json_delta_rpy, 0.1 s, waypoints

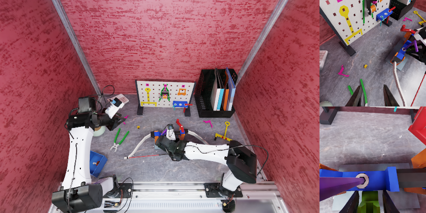R 272 -9 94, 74 6 -67, 8 -100 0, 35. L 290 254 296, 54 -55 -64, -72 -70 0, 35. Camera -111 64 879, 63 -2 -77, -1 -100 2

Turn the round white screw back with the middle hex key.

{"right": {"position": {"x": -5.5, "y": -1.9, "z": -2.8}, "rotation": {"roll": -1.1, "pitch": 0.9, "yaw": 0.9}}, "left": {"position": {"x": -0.5, "y": -0.7, "z": -0.7}, "rotation": {"roll": 0.4, "pitch": -0.5, "yaw": -0.2}, "grip": 0.35}}
